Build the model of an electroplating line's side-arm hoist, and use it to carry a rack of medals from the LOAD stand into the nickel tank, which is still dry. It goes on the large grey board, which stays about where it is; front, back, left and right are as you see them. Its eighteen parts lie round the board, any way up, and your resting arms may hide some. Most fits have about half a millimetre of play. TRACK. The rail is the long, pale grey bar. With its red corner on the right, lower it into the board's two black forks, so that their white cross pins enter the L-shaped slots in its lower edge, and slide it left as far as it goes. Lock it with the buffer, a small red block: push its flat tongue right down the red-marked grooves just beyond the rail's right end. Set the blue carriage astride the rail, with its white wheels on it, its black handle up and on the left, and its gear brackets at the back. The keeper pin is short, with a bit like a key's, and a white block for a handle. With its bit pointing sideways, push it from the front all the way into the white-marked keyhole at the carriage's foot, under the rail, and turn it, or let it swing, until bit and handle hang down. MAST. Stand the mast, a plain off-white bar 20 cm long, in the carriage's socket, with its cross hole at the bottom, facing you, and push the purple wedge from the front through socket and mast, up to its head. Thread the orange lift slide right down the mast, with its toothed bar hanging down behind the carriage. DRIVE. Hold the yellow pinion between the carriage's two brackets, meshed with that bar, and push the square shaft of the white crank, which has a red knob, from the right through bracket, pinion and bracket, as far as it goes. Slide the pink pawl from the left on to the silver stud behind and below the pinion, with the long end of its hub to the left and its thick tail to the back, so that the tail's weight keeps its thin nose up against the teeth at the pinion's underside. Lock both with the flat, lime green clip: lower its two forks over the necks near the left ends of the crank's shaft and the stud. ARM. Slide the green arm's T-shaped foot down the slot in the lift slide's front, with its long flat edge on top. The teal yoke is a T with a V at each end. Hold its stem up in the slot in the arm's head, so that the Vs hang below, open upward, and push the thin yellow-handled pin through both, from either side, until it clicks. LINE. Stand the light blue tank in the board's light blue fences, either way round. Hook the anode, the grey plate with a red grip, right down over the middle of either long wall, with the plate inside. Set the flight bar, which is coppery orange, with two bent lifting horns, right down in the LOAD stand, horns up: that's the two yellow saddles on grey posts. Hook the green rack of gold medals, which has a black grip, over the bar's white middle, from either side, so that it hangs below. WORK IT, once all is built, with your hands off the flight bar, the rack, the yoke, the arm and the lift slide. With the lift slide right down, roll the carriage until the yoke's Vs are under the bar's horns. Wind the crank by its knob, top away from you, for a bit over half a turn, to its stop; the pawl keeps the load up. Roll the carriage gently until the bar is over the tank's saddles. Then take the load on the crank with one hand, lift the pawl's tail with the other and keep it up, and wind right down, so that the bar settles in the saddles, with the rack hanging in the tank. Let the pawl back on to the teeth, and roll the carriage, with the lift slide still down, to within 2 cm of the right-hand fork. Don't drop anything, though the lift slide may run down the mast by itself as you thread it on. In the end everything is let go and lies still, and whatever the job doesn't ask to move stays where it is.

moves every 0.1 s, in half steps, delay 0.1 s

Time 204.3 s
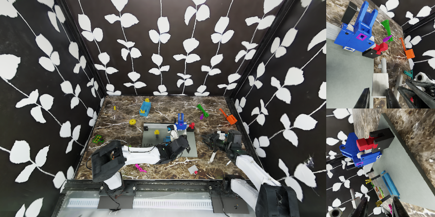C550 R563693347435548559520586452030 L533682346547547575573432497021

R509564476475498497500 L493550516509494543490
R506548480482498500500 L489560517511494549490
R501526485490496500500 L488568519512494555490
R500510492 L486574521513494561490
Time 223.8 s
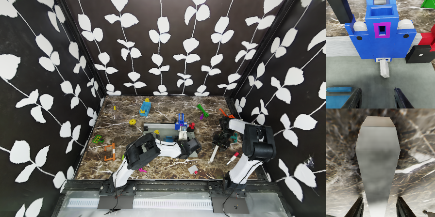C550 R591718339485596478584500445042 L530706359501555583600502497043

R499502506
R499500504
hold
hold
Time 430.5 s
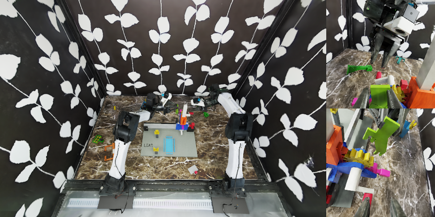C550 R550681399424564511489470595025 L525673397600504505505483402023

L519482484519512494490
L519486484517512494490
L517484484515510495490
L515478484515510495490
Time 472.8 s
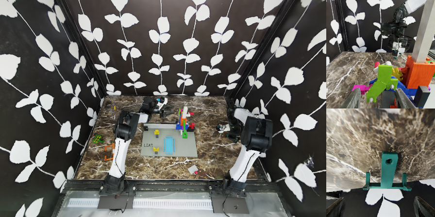C550 R628709358542588477541504591090 L519679394600500497497495400046

R516520515505498497500
R514518515505498497500
R514520509
R512516508
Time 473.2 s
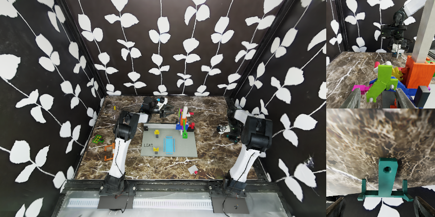C550 R630713358542588478541503591090 L519679394600500497497495400046

R512514510
R513514512
R512518510
R512516508
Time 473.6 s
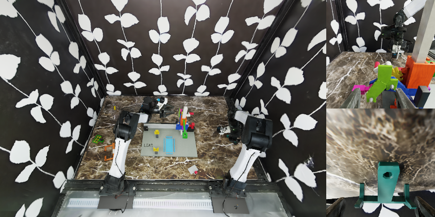C550 R631715357542588478541503591090 L519679394600500497497495400046

R508510509
R506504511
R506502511
R506502511
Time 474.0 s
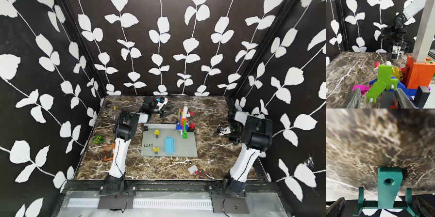C550 R631716357542588478541503591090 L519679394600500497497495400046

R506502509
R506502507
R503502505
hold
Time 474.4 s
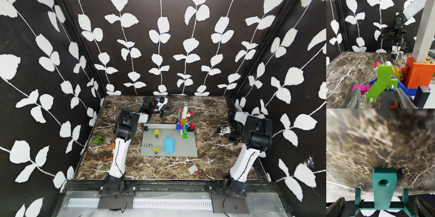C550 R632716358543588480541501591090 L519679394600500497497495400046

hold
hold
hold
hold
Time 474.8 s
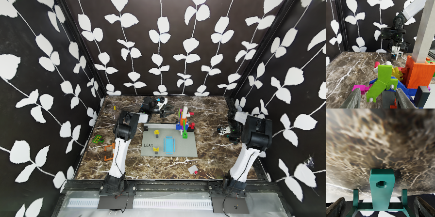C550 R632717358543588480541501591090 L519679394600500497497495400046

R500498500500500500460
R500500500500500500460
R500500500500500500460
R500500500500500500460
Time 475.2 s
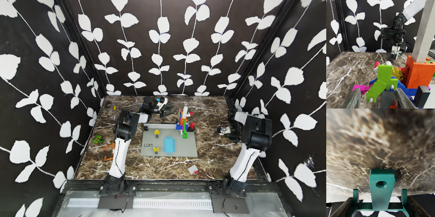C550 R632717358543588480541501591067 L519679394600500497497495400046

R500498500500500500460
R500498500500500500460
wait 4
R500486500 L488500503500500502494
R500472500 L477500507500498502494
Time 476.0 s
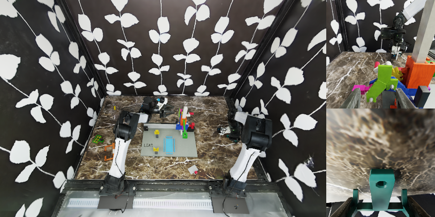C550 R632717358543588480541501591067 L519679394600500497497495400045

R489450504503500505490 L454498522497488503500
R480426511508500509490 L438494534494480501500
R455434518517500521490 L428492544490472502500
R434448518523502532490 L427484551489466504500
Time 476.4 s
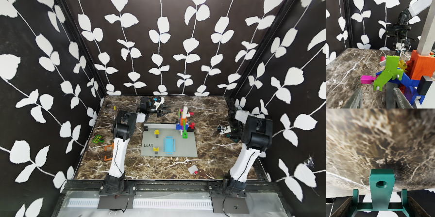C550 R631713358542588479541503591067 L512682398600501504504491400041

R432466515521500532490 L446474542493472504500
R418486518522500536490 L446472542491470504500
R409500516523500542490 L442480545489466504500
R419502513522500536490 L451486537489470504500
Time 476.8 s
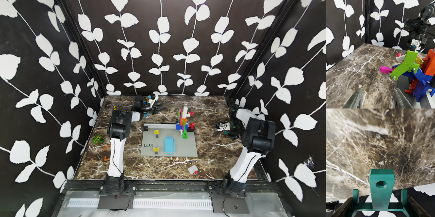C550 R623710360530594486539501592067 L502681406598504520520486403041

R414502521525500540490 L441488541487466505500
R408500528530500543490 L437490542487464507500
R420496528528500537490 L448488534489470504500
R412496527529500541490 L440488535489468506500
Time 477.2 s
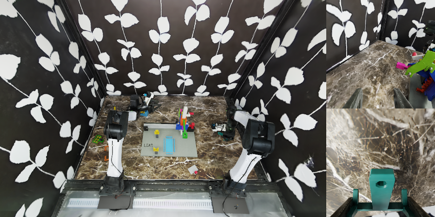C550 R612713360513599492538502592067 L493682413593509535537481409041

R406496530530500545490 L434490537487464507500
R418492528527500539490 L446490526489470506500
R409490526527498541490 L436492528489466506500
R403486525531498547490 L428494528487464507500
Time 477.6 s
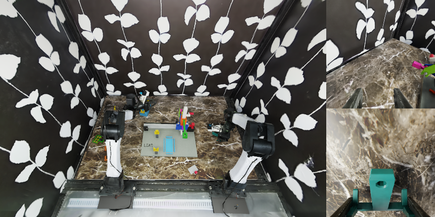C550 R601716361497600499536502593067 L484683419586515549552477418041

R417484522527498539490 L442494523489470506500
R411480523526496544490 L431494523488466509500
R405476525529496547490 L427494522488464509500
R416476518525496542490 L440492515490470508500
